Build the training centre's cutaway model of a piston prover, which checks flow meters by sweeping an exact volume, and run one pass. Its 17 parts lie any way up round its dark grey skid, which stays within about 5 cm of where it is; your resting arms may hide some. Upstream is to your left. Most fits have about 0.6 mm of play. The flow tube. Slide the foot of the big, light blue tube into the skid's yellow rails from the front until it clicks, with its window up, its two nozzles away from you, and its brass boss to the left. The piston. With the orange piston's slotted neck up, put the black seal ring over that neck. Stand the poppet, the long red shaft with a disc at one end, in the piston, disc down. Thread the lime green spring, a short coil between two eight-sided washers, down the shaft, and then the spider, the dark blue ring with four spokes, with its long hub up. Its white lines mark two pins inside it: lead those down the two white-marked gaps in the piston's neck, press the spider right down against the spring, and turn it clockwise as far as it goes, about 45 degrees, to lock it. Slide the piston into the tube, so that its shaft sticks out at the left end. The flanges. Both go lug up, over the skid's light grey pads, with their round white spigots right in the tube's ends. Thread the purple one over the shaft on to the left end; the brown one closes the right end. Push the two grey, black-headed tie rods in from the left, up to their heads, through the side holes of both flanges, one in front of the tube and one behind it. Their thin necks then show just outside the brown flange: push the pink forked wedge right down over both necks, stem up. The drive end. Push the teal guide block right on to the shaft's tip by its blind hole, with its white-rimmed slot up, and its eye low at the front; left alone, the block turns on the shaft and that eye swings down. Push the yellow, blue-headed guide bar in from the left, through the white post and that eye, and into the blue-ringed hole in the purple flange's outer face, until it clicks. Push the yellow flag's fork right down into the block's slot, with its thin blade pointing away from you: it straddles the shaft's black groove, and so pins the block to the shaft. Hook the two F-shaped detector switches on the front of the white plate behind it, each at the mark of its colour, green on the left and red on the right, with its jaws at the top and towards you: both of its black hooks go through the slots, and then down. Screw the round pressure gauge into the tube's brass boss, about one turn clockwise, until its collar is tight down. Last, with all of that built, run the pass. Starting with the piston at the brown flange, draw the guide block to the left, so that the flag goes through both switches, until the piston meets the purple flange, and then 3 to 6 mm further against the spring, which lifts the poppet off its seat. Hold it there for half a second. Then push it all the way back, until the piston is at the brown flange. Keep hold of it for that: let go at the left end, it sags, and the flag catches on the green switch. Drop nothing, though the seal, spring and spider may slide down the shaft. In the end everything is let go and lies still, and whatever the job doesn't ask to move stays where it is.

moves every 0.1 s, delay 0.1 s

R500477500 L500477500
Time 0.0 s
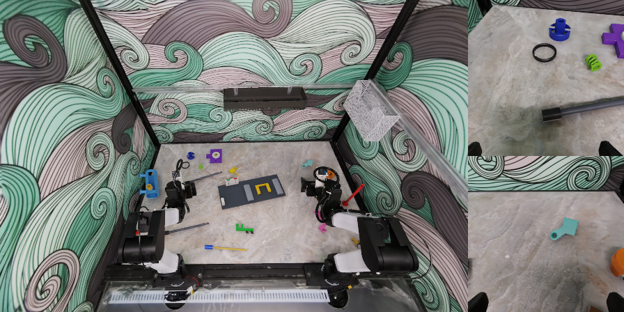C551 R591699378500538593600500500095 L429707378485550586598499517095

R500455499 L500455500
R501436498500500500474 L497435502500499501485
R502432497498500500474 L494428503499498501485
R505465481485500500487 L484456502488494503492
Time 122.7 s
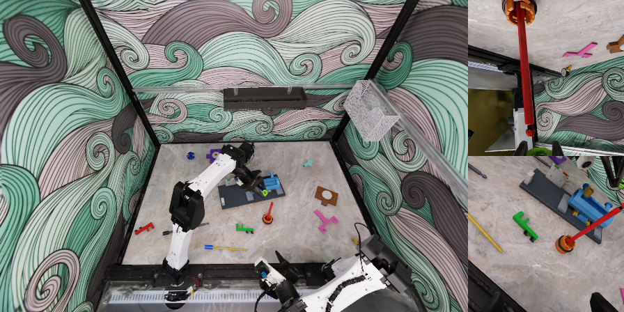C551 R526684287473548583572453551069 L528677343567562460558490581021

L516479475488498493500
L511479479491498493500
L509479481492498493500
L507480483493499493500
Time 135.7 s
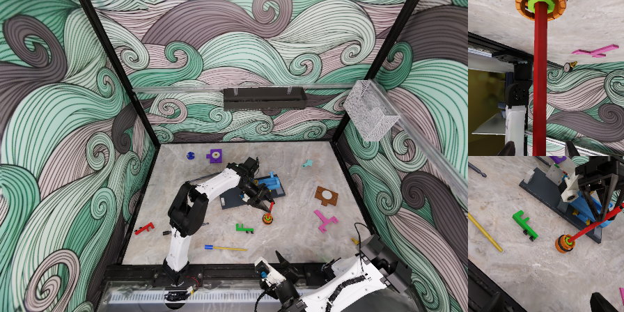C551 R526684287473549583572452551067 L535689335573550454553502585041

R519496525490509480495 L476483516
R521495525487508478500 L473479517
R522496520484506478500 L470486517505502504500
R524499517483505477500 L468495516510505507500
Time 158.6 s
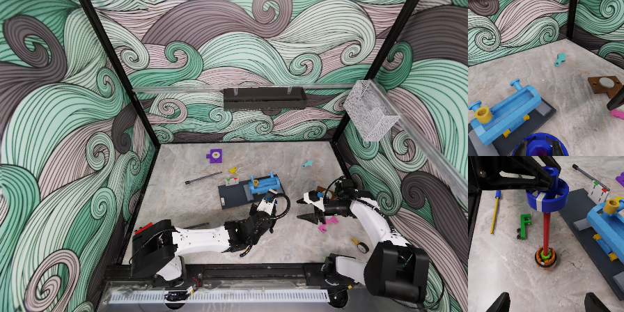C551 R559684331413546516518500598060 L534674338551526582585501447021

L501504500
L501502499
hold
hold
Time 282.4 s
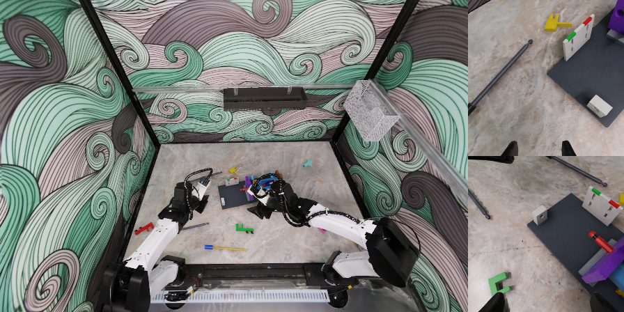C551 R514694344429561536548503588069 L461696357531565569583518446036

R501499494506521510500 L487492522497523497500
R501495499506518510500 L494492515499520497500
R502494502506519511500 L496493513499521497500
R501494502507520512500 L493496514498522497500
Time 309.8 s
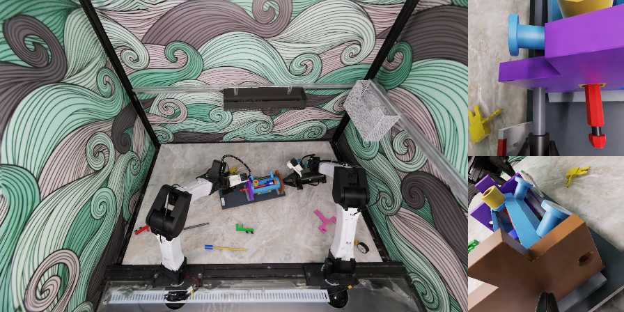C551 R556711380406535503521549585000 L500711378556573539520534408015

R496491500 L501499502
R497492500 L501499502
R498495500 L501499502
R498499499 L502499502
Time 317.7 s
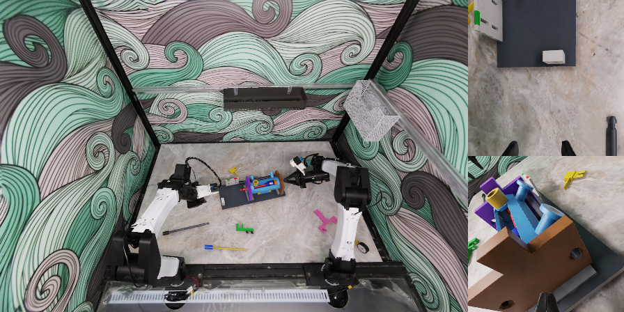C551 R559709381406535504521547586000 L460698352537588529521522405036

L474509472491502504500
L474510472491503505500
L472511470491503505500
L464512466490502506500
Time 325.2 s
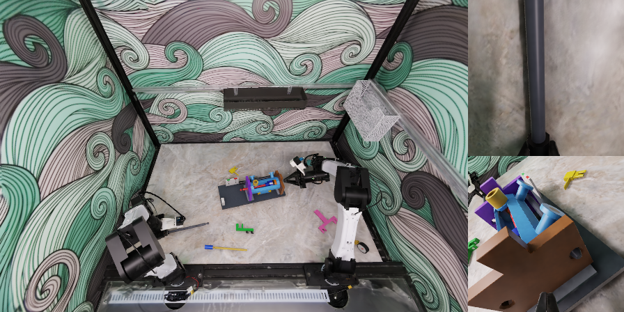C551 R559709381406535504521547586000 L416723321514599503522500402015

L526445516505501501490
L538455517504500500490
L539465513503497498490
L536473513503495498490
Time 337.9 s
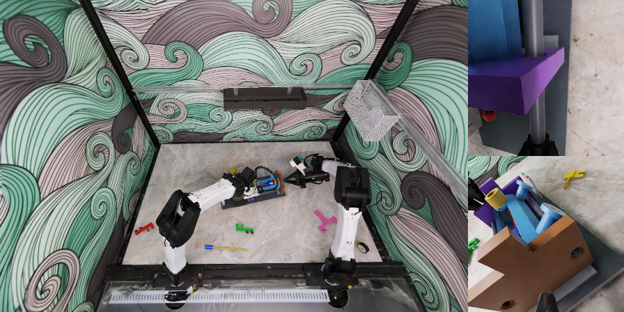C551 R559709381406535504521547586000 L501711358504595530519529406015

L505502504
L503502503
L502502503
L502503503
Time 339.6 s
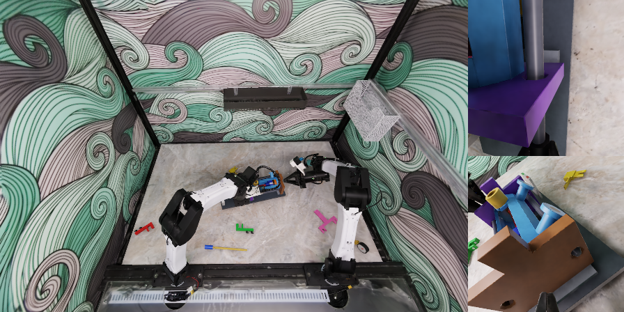C551 R559709381406535504521547586000 L503711359505595530519528406015

L498501499
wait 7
R496500500 L500501499500501500490
R492500500 L501501499501501499490
R490500501 L501502499
R489498501502499500500 L502502500
R490495503503499500500 L501502500501501498490
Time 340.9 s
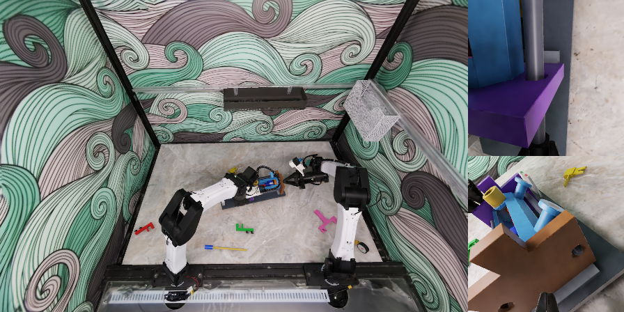C551 R558710380406535503522549584000 L503711359505595530519529406015

R491493503504500500500
R492493502504500500500
R492492501504500500500 L501501499
R494489503505500500500
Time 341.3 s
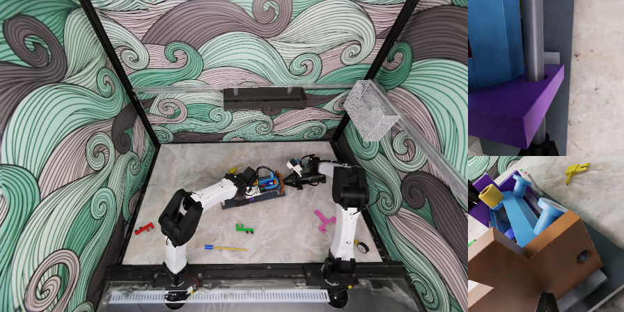C551 R555712380406535503521550584000 L503711359506595531520529406015

R496488503505500500500
R496488503505499500500
R496488502505499500500
R496488502505499500500
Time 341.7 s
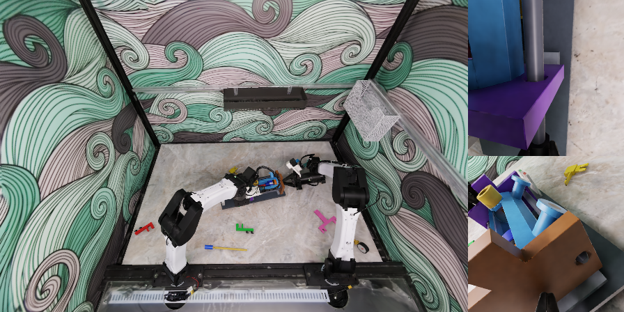C551 R555712380407535503522550584000 L503711359506595531520529406015

R496488502505499500500
R496489502504499501500
R496492500
R497496500
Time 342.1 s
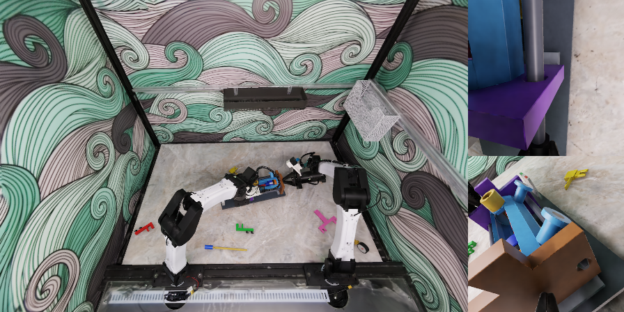C551 R555710381407536504522547585000 L503711359506595531520529406015

R497497499
R497498499
R497498499
R497498499
R497498499
R497498499
R498498499
R498498499
R498498499
R498498499
R498498499
R498498499 L502500498
R498498499 L504499497
R498498499 L506499498
R498498499 L506499500
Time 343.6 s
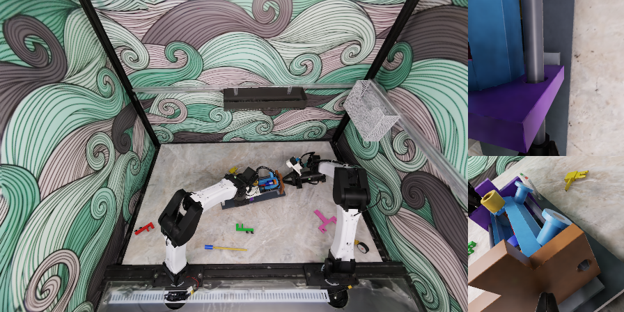C551 R555709381407536505522546586000 L504712359506595531520530407015

R499499499 L508499500
L510499501
L510499501
L510499502
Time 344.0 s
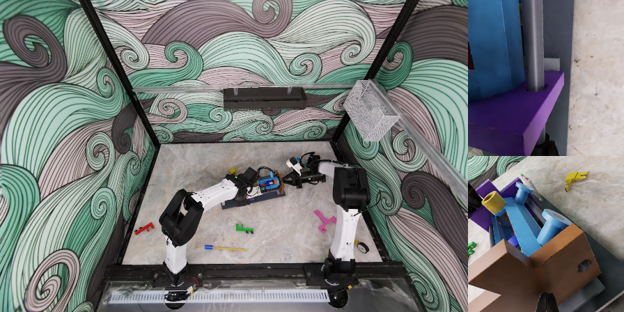C551 R555709381407535505522547586000 L505712359507594532519530407015

L510499503
L510499503
L509499502
L508499502
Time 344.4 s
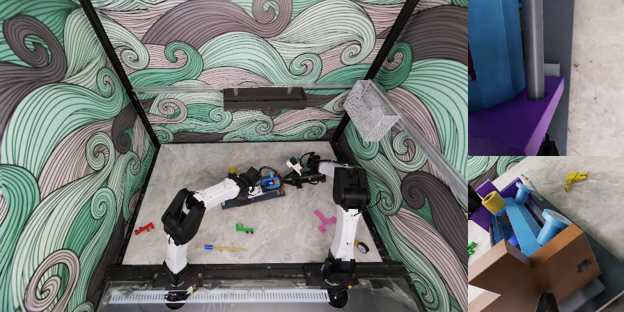C551 R555709381407535505522547586000 L506711359506595531519530407015

L507499502
L507499502
L507499502
R499499499 L507499502
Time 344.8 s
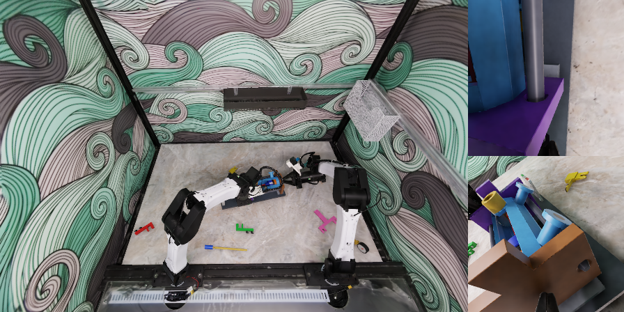C551 R555709381407535505522547586000 L506711359505595531520529407015

L505499502
L504499502
L502499501
L502499501
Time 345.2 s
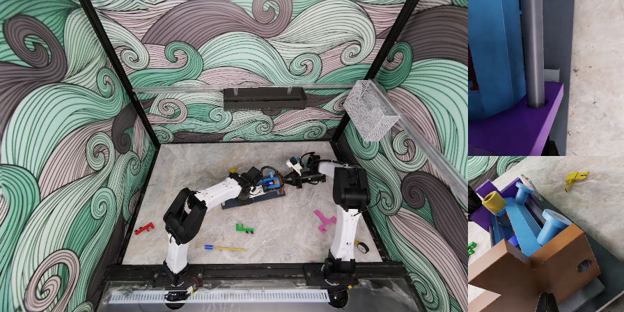C551 R555709381407535505522547586000 L507711359506595531520529406015

L502499501
L502499501
L502499501
L502499501
L502499501
L502499501
L502499501
L502499501
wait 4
L501500501500500500522
L501500501500500500522
L500500500500500500518
L492501496499499503500
L490502494498498504500
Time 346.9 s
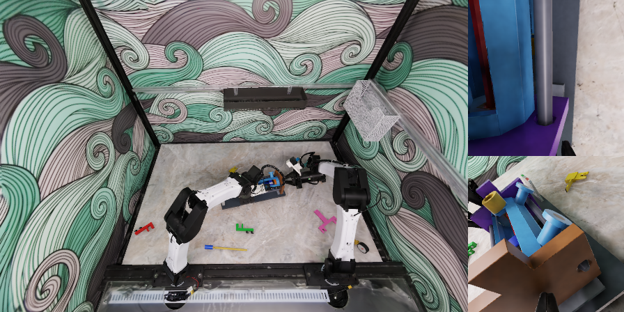C551 R555709381407535505522547586000 L510711361510594533520531407036

L490502494498498504500
L490502494498498504500
L491502495498498504500
L493501496499499502500
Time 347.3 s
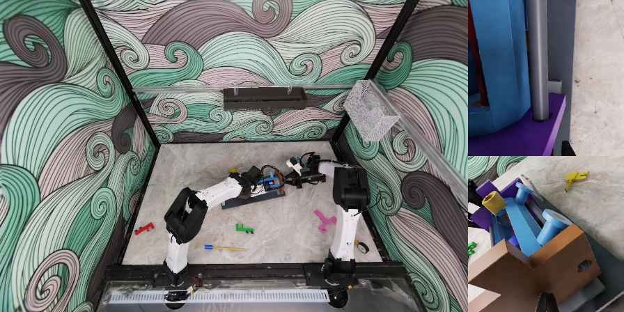C551 R555709381407535505522547586000 L509711360508595531519529406036

L495500498
L497500499
L498498500
L499497501
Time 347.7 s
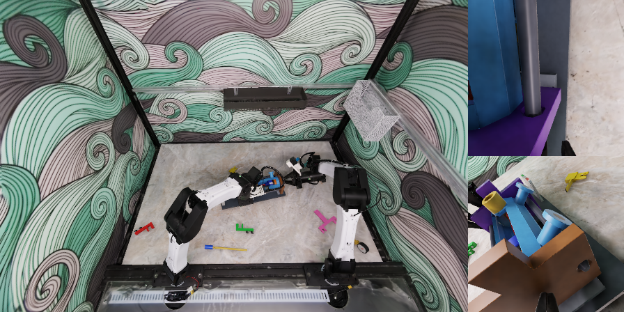C551 R555709381407535505522547586000 L508712359507595530519528406036

L500497501
L501496501
L501496501
L501496501
L501497501
hold
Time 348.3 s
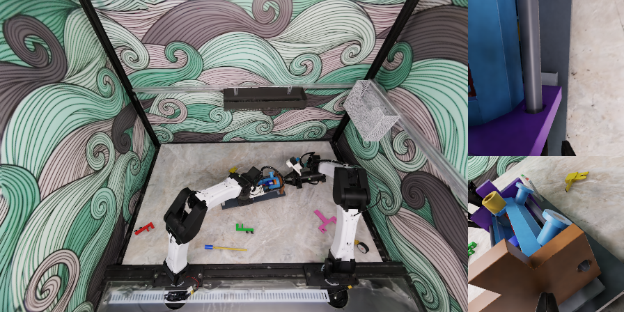C551 R555709381407535505522547586000 L508712359507595531519529406036

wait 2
L500489497
L499478493
L498468490
L499461489
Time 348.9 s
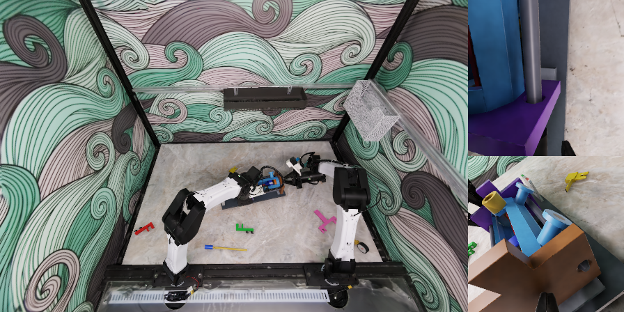C551 R555709381407535505522547586000 L507709358507595530519529406036

L500449495500500495540
L498442500498500492540
L497437504497501485523
L495436506495503480500
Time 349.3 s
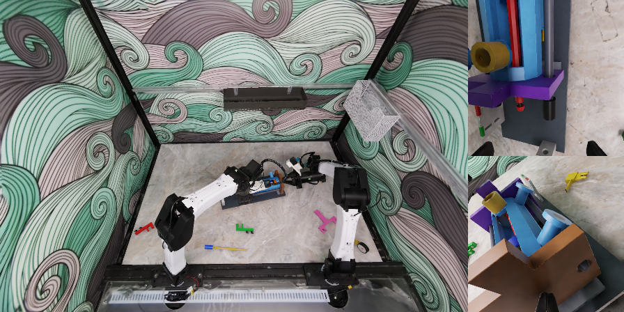C551 R555709381407535505522547586000 L508690358514593533522530407077

L491449506494505477500
L494459504494508475500
L496479503494509474500
L498491503494510472500
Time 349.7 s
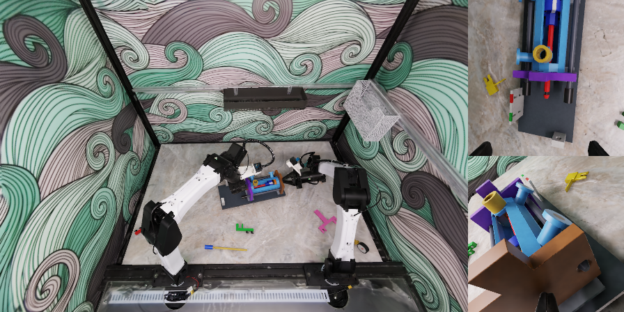C551 R555709381407535505522547586000 L502675362535588531528522407078

L500511505495511471500
L503521509498511469500
L508528511501511470500
L512527513503510472500
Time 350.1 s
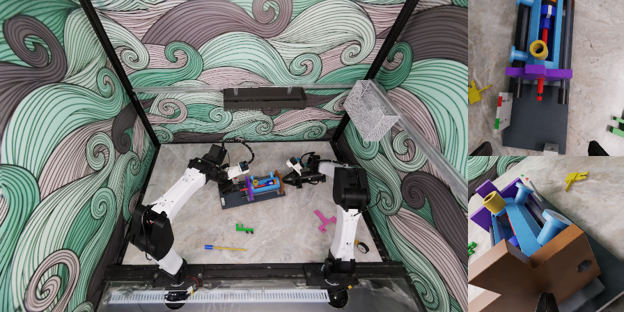C551 R555709381407535505522547586000 L497683362553582523530508405078

L514523516506510473500
L515524517507509475500
L513529516505508479500
L512528513504507482500
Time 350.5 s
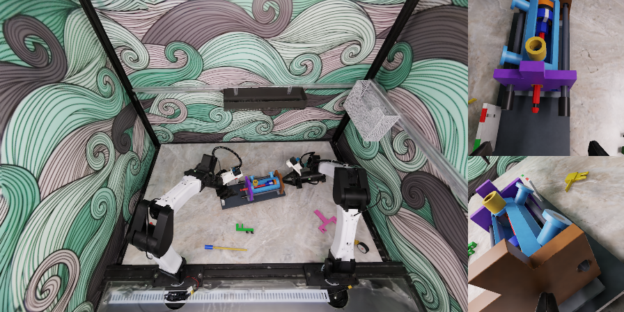C551 R555709381407535505522547586000 L497694364569569521527502404078

L511522512505506485500
L509516510505505487500
L508514509504505489500
L507511507503504491500
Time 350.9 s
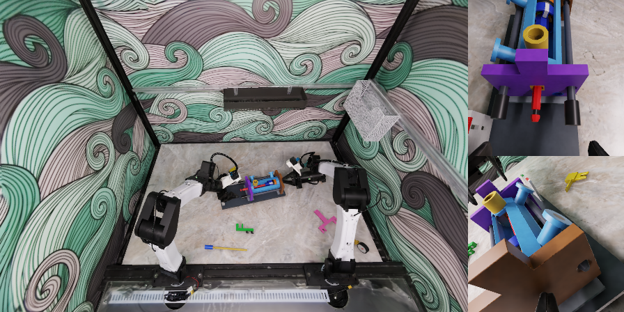C551 R555709381407535505522547586000 L498703366576561520525501403078

L506511505501504492500
L505511503501503493500
L504512503500503494500
L503514502499503494500
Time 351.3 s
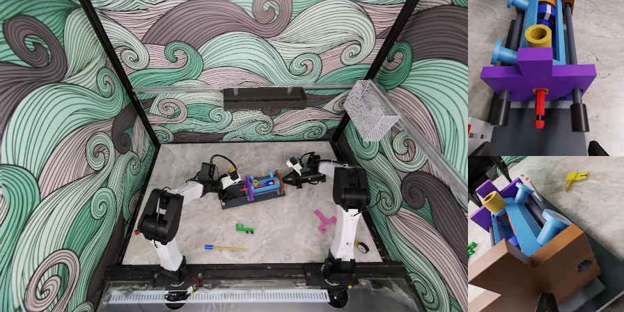C551 R555709381407535505522547586000 L499705367579558520523502403078

L502513502499503494500
L502514501499502494500
L502511500499502495500
L503508501499502496500
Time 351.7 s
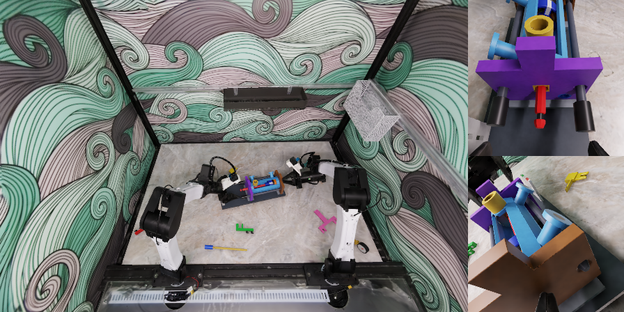C551 R555709381407535505522547586000 L499708367580556520523502403078

L503505501499503496500
L502505500498503496500
L502505500498503496500
L502505500498502497500
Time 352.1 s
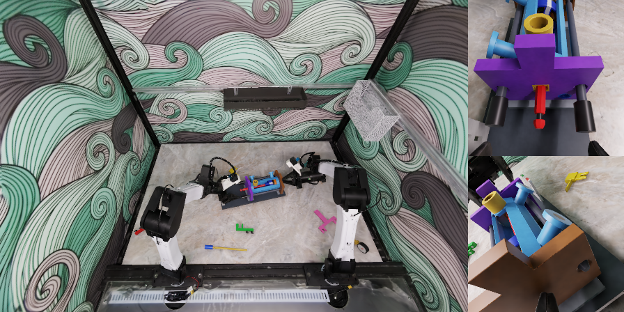C551 R555709381407535505522547586000 L499709367581555520523502403078

L502504501499502497500
L502500502
L501497502
L501497502
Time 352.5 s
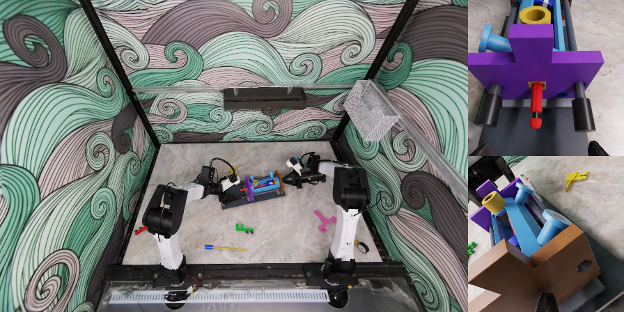C551 R555709381407535505522547586000 L500710367583554518522499402078

L501497502
L501498502
hold
hold
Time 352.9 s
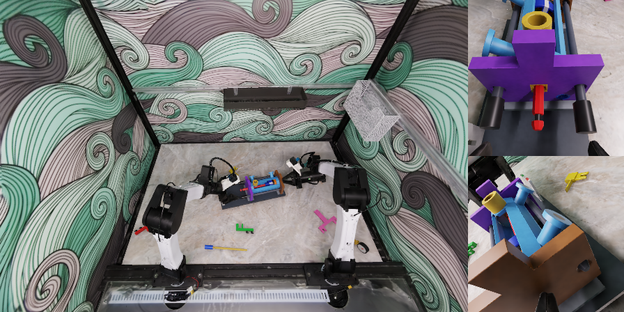C551 R555709381407535505522547586000 L500710368583553518521500402078

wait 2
L504501501
L509500501
L509501501
L509502502
L509503502
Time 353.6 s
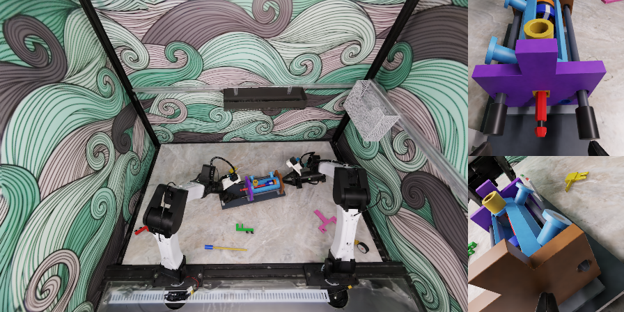C551 R555709381407535505522547586000 L501709368584552518521501402078

L510503503
L510503503
L507504502
L507505502498498502500
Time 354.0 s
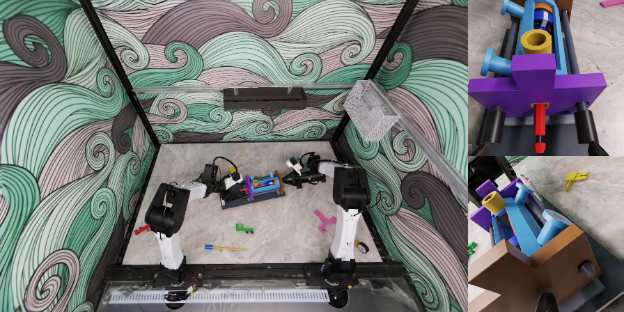C551 R555709381407535505522547586000 L504708369584551517520501402078

L507505503498498503500
L506505503499498503500
L504506501499498503500
L503507499498498502500
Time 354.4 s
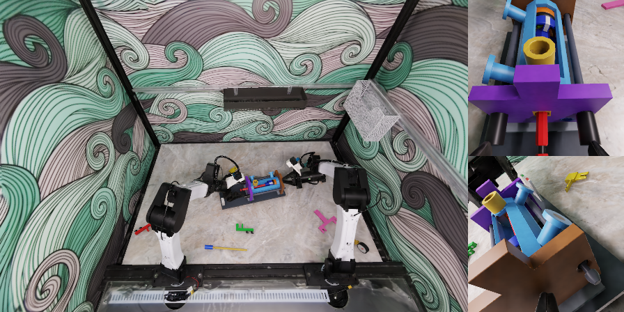C551 R555709381407535505522547586000 L506708370584551518520501402078

L503506499498499502500
L503506499498499502500
L503507499498499502500
L503506498498499502500
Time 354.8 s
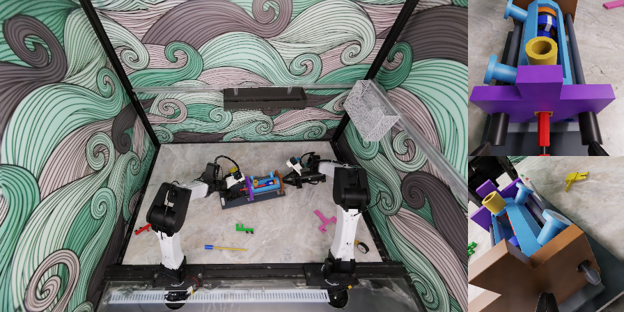C551 R555709381407535505522547586000 L506708370584551518520501402078

L502506498
L502506498
L502506498
R503499500 L497506497
R506499500 L493506497
R508499500 L490506496
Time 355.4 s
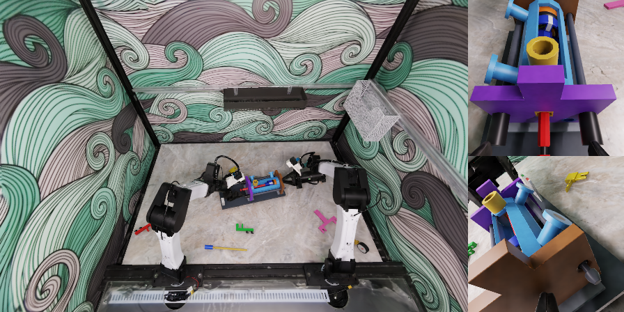C551 R555709381407535504522546586000 L506708370584551518521501402078

R509500500 L487506496
R510503501499501500500 L487506495
R513505501 L489506494
R515506502498502499500 L489505495
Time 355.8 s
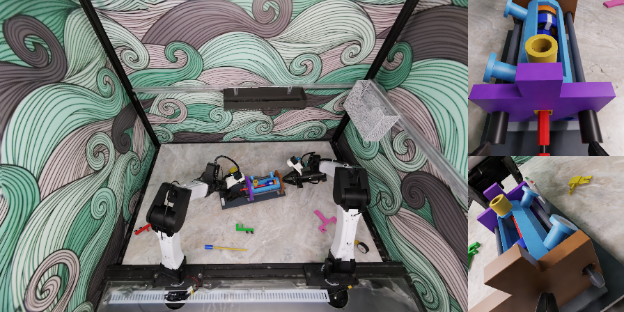C551 R555707380406534504520546587000 L505708370584552518520501402078

R518507502497502499500 L490505495
R518510503498502498500 L490504495
R518513504498502497500 L493503496
R516516503497502496500 L496499497
